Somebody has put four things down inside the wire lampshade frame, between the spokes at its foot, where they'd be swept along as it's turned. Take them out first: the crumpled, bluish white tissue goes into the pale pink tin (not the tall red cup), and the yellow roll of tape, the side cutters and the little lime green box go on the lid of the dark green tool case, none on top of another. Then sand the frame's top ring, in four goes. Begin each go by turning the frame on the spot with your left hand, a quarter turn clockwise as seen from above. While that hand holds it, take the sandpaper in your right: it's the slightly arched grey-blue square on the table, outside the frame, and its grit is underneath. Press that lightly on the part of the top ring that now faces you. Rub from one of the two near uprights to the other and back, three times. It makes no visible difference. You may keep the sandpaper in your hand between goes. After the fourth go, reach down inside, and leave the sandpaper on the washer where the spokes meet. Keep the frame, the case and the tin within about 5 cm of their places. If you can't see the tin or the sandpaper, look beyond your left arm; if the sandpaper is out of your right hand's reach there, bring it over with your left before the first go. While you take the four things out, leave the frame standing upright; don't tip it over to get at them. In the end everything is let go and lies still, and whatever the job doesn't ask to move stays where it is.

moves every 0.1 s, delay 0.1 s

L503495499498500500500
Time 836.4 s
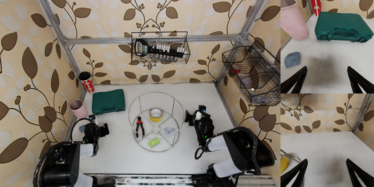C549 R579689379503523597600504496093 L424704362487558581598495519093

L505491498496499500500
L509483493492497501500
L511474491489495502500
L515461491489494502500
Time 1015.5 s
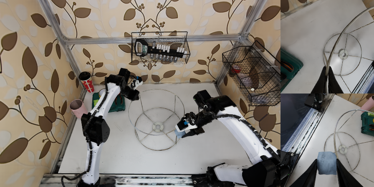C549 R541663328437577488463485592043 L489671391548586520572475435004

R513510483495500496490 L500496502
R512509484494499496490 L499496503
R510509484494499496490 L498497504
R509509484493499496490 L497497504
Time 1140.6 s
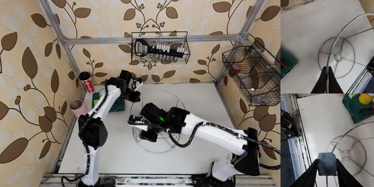C549 R496664329450585517527497596043 L491671387548585522576472442004

R526508484495495492490 L498499501
R524508486495496492490 L498499500
R522508487495497492490 L498500500
R520508488496498492490 L498500499
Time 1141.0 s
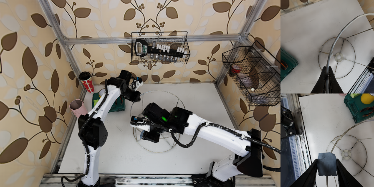C549 R497664328450585515524497597043 L492670388549584523575472440004

R519507488496498492490 L498501499
R519507488496498492490 L498501499
R519507488496498492490 L498501499
R518507489496499492490 L498501499
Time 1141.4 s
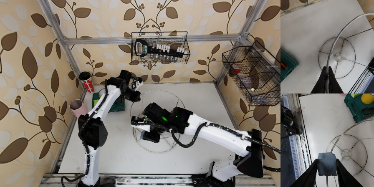C549 R498664328450585515524497597043 L492670388549584523575473440004

R516507489496499493490 L498501499
R515508491496499493490 L498501499
R512507492497499494490 L498501499
R510507493497499495490 L498501498
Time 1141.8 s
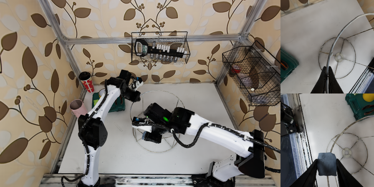C549 R500664327452586514523498597043 L491670388549584523575473439004

R509507494497500495490 L499501498
R509507495497500495490 L499501498
R507507495497500496490 L499501498
R507507495497500496490 L499501498
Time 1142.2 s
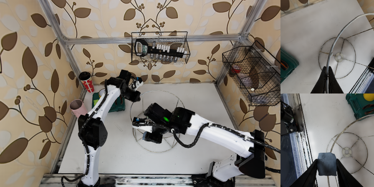C549 R501664327452587513523498597043 L491670388549584523575473439004

R511506495498495496490 L499501498
R515504495498490496490 L499501499
R523505492498486497490 L499501499
R527505490499484498490 L499501498
R530506489500483498490 L500501498
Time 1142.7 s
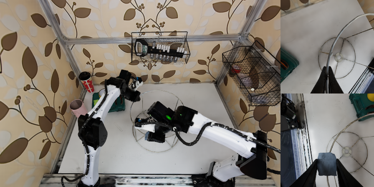C549 R504664326452587509515498599043 L491670388549584523576473440004

R530506490500483498490 L500501498
R528505492501483498490 L500502498
R527505494501484498490 L500502498
R527505496502484498490 L500502499
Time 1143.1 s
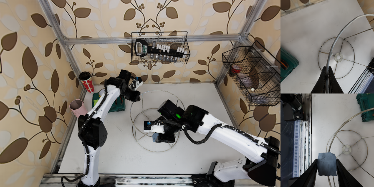C549 R513664324450587503501497600043 L491670388549584523576473441004

R527505498503484498490 L499502499
R528504499503484500490 L499502499
R527504501503483501490 L500502499
R526503504503484503490 L500502499
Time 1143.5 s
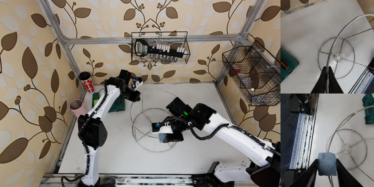C549 R521665324449586497487496599043 L491670388549584523575473440004

R525503506504483504490 L500502499
R521502508504485506490 L500501498
R518502509505487506490 L500502498
R515502510505490506490 L500501498
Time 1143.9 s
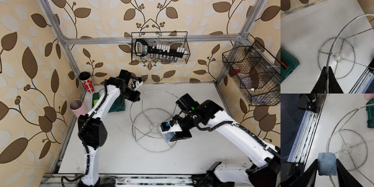C549 R529665325445582489476496597043 L491670388549584523575473440004

R511502511505492505490 L500501498
R508502512505494504490 L500501498
R506502513505495503490 L501501498
R504502515505496502490 L501501499
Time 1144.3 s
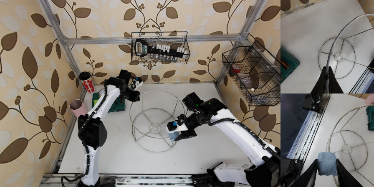C549 R533665326441579485470496595043 L491670388548584523575474440004

R504501517505497502490
R503502518506498501490
R503502518506500500490
R502503518507501498490
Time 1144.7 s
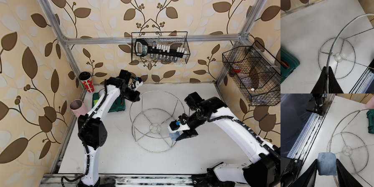C549 R534665326438576481466496594043 L491670388548584523575474440004

R502503518507502497490
R502503518506502497490
R502503518506502497490
R502503518506503497490
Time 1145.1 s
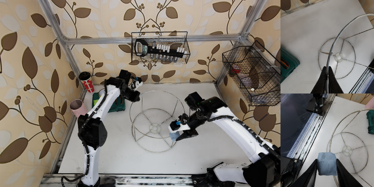C549 R534665326438576481466495594043 L491670388548585523576474440004

R501503517506502497490
R501502516507502498490
R501502515506502498490 L502500500
R500502514506502499490 L503499500
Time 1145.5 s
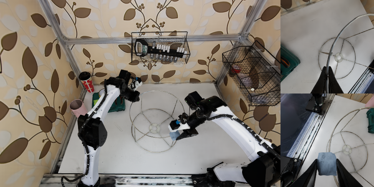C549 R534665327438577481466496594043 L490670388547585523577474441004

R500502513506501499490 L503500500
R500502513506501499490 L503500499
R500502511505501499490 L503500499
R500502510504501499490 L503500499
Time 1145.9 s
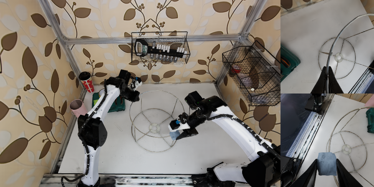C549 R535665327439577482466495594043 L490670388547585524577474442004

R500501509504501499490 L503500498
R500501509504501499490 L503500498
R500501509504501499490 L503500498
R500501509504501499490 L502500498
R500501508504501499490 L501500498
R500501508503501499490 L501500498
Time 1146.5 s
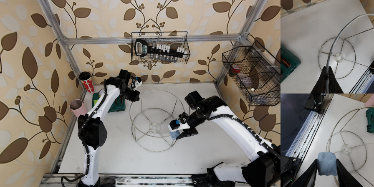C549 R535665328439578483466494594043 L490670389547585524577474441004

R500501508503501499490 L501501498
R500501508503501500490 L501501498
R499501508503501500490 L501501498
R499501508503501500490 L501501497
R500501507503501500490 L500501497
R500501507503501500490 L500501498
R500501507503501500490 L500500498
R500501507503501500490 L500500498
R500491507503501500490 L500500498
R500481507503501500490 L500500498
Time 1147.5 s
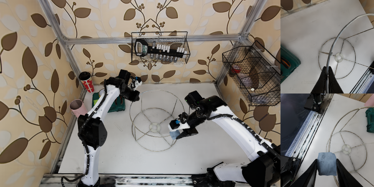C549 R535665328439578483467494594043 L490670389547585525577474441004

R504479510505499503490 L500500498499500500540
R506480508506496508490 L499501499499499501540
R506482501504492512490 L498498504499494501540
R503481498504489515490 L497497505499493501526
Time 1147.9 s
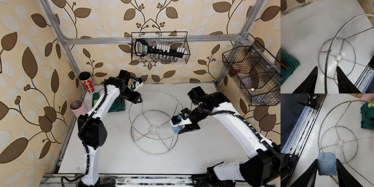C549 R540663335442581491470489595043 L491670387549584521572474436049

R499478497505487518490 L492489507500484501523
R496475496506486520490 L486483509501476501510
R491476492504488518490 L481479502501469501500
R487478490503490516490 L477473493503466500500
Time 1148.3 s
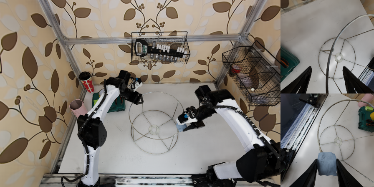C549 R545662338438578490464483592043 L488671386546586523578473444071

R485479489501492514490 L476472487505464499500
R485480490500494513490 L478474486507462499500
R484481490500495512490 L480480486507461499500
R485481491499496512490 L480486487506460499500
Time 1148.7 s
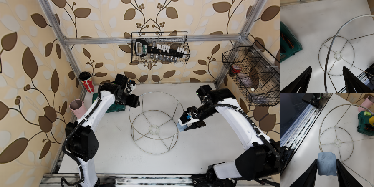C549 R545662337437577489461481590043 L483667377538587532589475462071

R487483492499498511490 L481489486505460499500
R489485493499498509490 L480488486506459498500
R491489495499499507490 L482487484507458498500
R493492496500499505490 L483487483507458498500
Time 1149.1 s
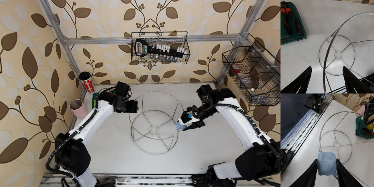C549 R543659336432573487460479589043 L480667367526588540596477487071

R495495497500500503490 L485487482508458498500
R498497498 L485489482508457498500
L487491480508457498500
L487492479507457498500
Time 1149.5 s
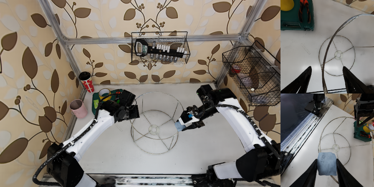C549 R541657335430570487460477589043 L480667358514587547597478512071

R501502501 L489495477507457498500
R501502501 L489499476507457497500
R501502501 L491502475507458498491
R501502501 L492503476507458498491
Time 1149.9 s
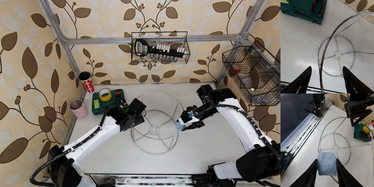C549 R541657335429570487461477589043 L484668347499587549589478540068

R501502501 L489499487508466499494
R501502501 L491500491508468500490
R500502501 L495498494508471500490
R501502501 L498496494508472500495
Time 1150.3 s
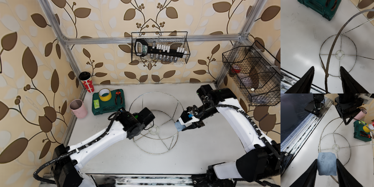C549 R541657335429570487461477589043 L485670341490587548579478557056

L497495496508478500500
L495494500508482501492
L495493502508485501492
L499493504508488501500
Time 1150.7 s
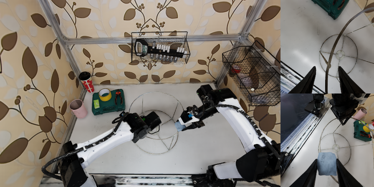C549 R541657335429570487461478589043 L487672337484587546572478566049

L500494504508489501500
L500494504508490502500
L500494504508490502500
L500494505508491502500
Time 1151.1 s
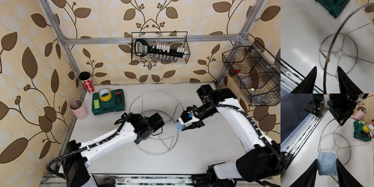C549 R541657335429570487461477589043 L490672336484588545570478568047

L496493506508491502500
L494492508508491502500
L493492508508491501500
L493492508508491502500
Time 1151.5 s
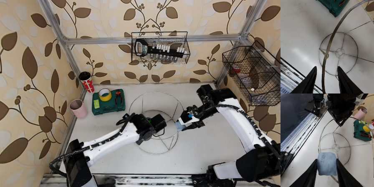C549 R541657335430570487461477589043 L491673335483588545570479568047

L493492508508491502500
L493492508508491502500
L493493507508493501500
L494495506506494501500
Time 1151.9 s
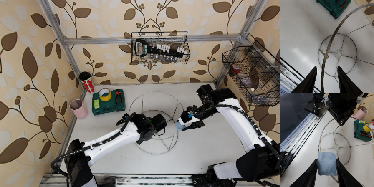C549 R541657335430570487461478589043 L491672336481587546568478570047

L496496504505496501500
L497498502503498500500
hold
hold
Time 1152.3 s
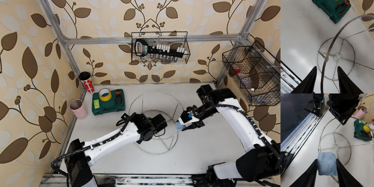C549 R541657335430570487461478589043 L489671337478584550565475572047

hold
hold
L498502497499501500476
L496503495499502500476
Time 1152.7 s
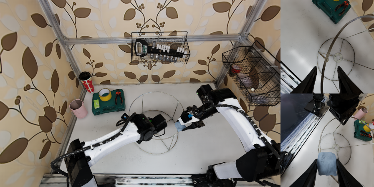C549 R541657335430570487461478589043 L489671337478584550565475572041

L496501495500502499465
L498498496500502498477
L501496498501502498493
L503496499
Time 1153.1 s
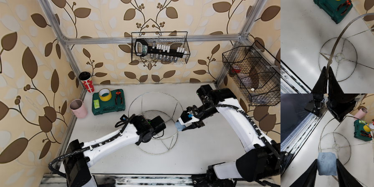C549 R541657335430570487461478589043 L488672336477584549566476572005

L503496500
L502496500
L506495505500510498496
L510494511499518498496
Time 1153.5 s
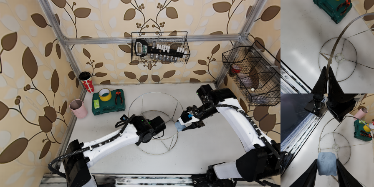C549 R541657335430570487461478589043 L488672336477584550568477570005

L506494517499524498496
L501495522499527497496
L496496527500529497496
L497495529500531497496
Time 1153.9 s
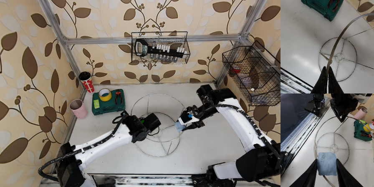C549 R541657335430570487461478589043 L486671339487585551580478556005

L502495531501533497496
L506496532501535496496
L508496532501536495496
L510497532501536495496
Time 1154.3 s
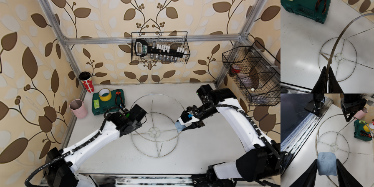C549 R541657335430570487461478589043 L481671348501586552591478534005

L512497531501536495496
L514497531501535495496
L517497533501534495496
L518497535501533495496
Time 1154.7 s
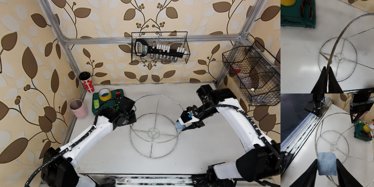C549 R541657335430570487461478589043 L479671357516586548597478508005

L519497533501533495496
L519497532500533495496
L520497530500532495496
L520497529499532495496
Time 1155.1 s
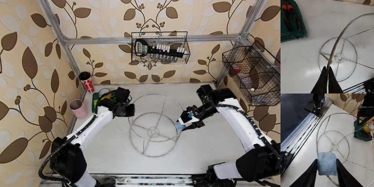C549 R541657335430570487461478589043 L480671367528586542596477482004

L521498526498531495496
L521499524498531495496
L522500521497529495496
L521501517497527495496
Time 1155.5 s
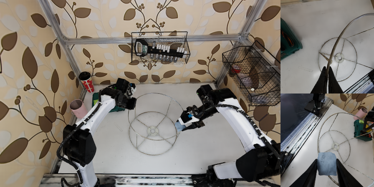C549 R541657335430570487461478589043 L484670377538587533588478458004

L518501512496522494496
L514502508497516494496
L511501507497511494496
L510501507497507494496
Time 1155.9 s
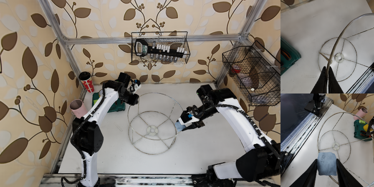C549 R541657335430570487461478589043 L488670383543587525578478442004

L509501509498505494496
L509501510498504494496
L509501510498504494496
L509501512498504494496
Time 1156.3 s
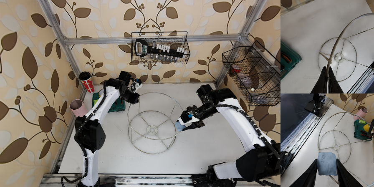C549 R541657335430570487461478589043 L489670385543587524577479439004

L508501509498503494496
L506502506498503494496
L505502503498502494496
L505502503497502494496
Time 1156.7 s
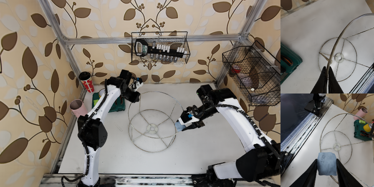C549 R541657335430570487461478589043 L490670387543587524576479438004

L505502503497502494496
L505502503497502494496
L506502503498502494496
L506500501499501495496
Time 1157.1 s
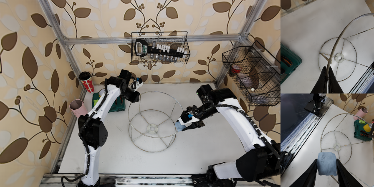C549 R541657335430570487461478589043 L489671387545587522575477438004

L506497500500501496496
L505497500
L503498501
L502498501
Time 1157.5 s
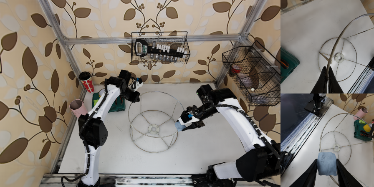C549 R541657335430570487461478589043 L491671387548585521574474438004

hold
hold
hold
hold
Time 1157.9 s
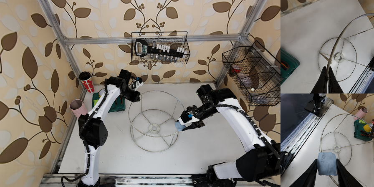C549 R541657335430570487461478589043 L491670388549585522573474437004

hold
hold
hold
hold
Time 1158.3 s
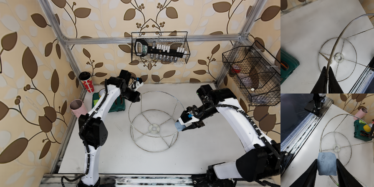C549 R541657335430570487461478589043 L491671387549585521573474437004

hold
R493501495498503499490
R488502489495506498490
R481502483493509497490
R479499482492512496490
R484498489494512496490
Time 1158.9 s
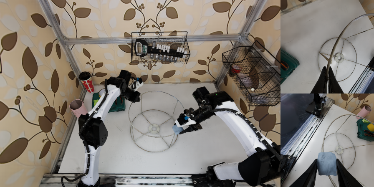C549 R537659330431571484463484591043 L491671387549585521573473438004

R487499494494513496490
R488500496494513496490
R491500496496510497490
R495501499499508498490
